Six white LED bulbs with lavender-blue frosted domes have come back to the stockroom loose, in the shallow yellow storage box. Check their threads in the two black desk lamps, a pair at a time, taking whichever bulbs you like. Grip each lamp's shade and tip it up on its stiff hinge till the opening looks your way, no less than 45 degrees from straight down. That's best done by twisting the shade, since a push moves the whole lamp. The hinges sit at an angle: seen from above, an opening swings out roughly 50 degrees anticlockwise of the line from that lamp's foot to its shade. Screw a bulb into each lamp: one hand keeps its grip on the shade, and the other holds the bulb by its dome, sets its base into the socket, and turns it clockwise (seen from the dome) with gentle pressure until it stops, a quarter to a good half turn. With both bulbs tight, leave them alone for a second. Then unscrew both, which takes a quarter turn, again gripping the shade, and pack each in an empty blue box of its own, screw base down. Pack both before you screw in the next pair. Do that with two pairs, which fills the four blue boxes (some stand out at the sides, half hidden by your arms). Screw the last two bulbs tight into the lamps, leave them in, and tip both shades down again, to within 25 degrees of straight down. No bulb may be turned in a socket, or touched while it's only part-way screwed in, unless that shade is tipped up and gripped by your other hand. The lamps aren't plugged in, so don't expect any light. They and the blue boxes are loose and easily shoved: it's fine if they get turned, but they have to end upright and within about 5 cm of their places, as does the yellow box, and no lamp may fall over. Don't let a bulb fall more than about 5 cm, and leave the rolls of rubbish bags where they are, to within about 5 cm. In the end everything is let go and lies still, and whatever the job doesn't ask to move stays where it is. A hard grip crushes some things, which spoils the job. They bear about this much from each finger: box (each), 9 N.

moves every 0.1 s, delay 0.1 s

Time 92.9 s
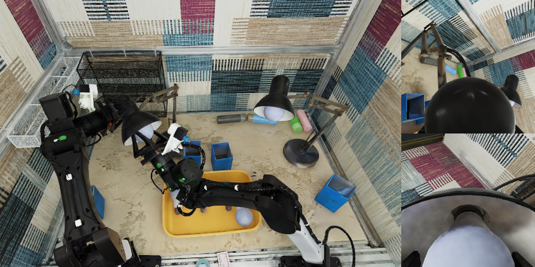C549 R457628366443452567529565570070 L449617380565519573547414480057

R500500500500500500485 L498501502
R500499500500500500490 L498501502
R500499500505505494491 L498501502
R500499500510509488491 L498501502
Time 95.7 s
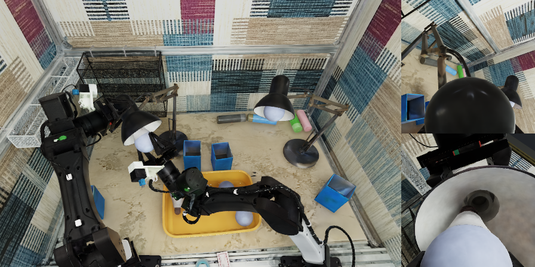C549 R460634360442453566566425506064 L448617380565519574547414480057

R514485492500502503490
R513483493501502503490
R513482494501502504490
R513482494500502504490
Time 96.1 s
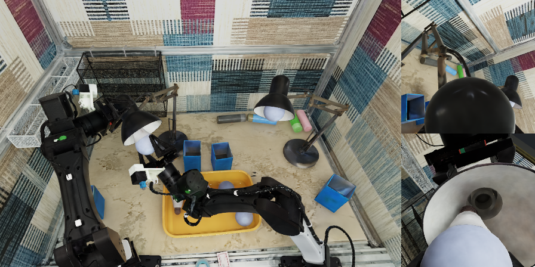C549 R461634360441454566565425505064 L448617380565519574547414480057

R513482494500502504490
R512483495500502504490
R508488496501501503490
R503496499
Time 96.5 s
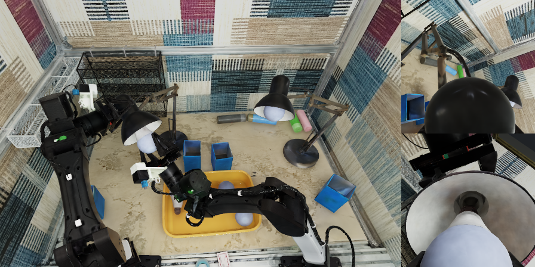C549 R464629358444451567569427504064 L448617380565519574547414480057

R499505501
R497507501
R497506501
R497505501
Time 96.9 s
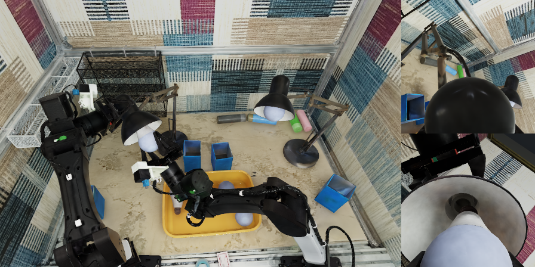C549 R465628358445451567569428504064 L448617380565519574547414480057

R497505501
R498505501
R498505501
R498505501
R498504501 L499501501
R498504501
R498504501
R498504501
R498504501
R498504501
R499503501
R499503501
R499503501
R499503501 L499501501
R499502501
hold
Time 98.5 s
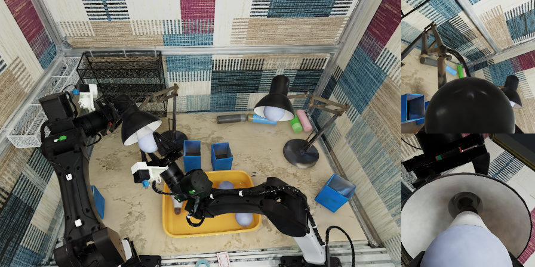C549 R464630358444452567568427504064 L448617380565519574547414480057

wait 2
L499501501
R508502494500498497490 L499501501500500500490
R515506488500497493490 L499501501501500501490
R527509482499495488490 L499501501501500501524
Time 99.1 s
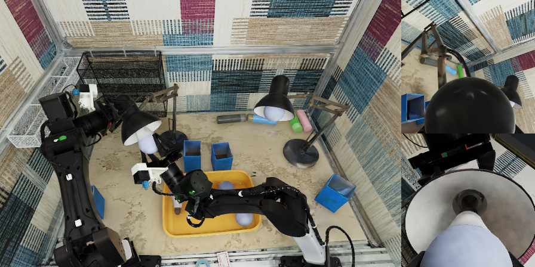C549 R464636358441457568563423506064 L449617380565519574547414480057

R537496477500493488490 L499501501501500501524
R534480478502493494490 L498501501501499501518
R533483488499496494490 L494499502502497502500
R531499497494498490490 L493499503502497502500
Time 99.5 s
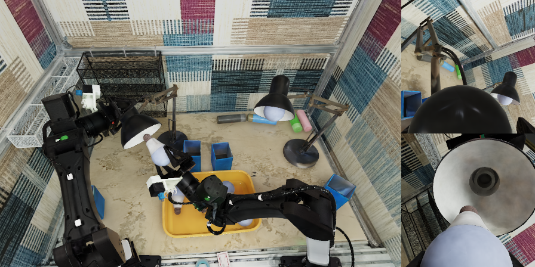C549 R473639353433467566552415510064 L450618379568519571546413479080

R526510500493499489490 L494498502502497502500
R529511508490501490490 L488496495502497502500
R531509512489502491490 L483495488501498502500
R532509512489503492490 L483494484
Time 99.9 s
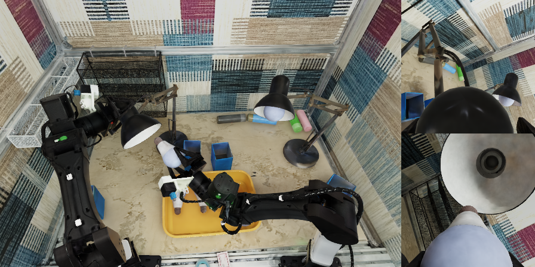C549 R482645355431483570539410517064 L446618379565519574548414480080

R536504516489504494490 L488490482501500502500
R537503517488505495490 L490490484502501502500
R539504520488506495490 L489491485501501502500
R529501513491504497490 L493494489
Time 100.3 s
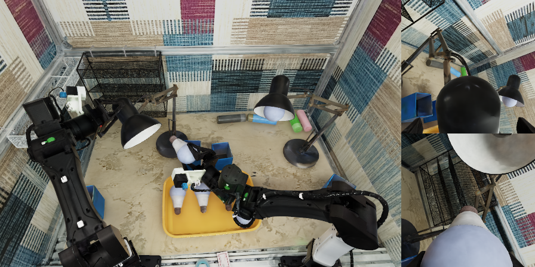C549 R493648363436497577533409524064 L441615375562519576551417479080

R529502511490503498490 L495492496502500504500
R532504511489504497490 L495489502504498507500
R539503513488505497490 L491483507507495510500
R531497509491504499490 L491486507506495509500
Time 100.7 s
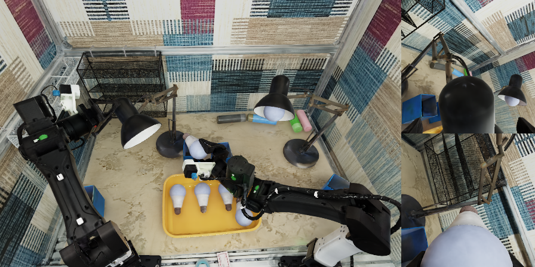C549 R501651368441507580529409530064 L439613374561519577555419477080

R532499507491504500490 L493486512507494510500
R533501506489504500490 L494484518508494512500
R540502507488506500490 L495479522509493514500
R532497505491505501490 L496481518508494511500
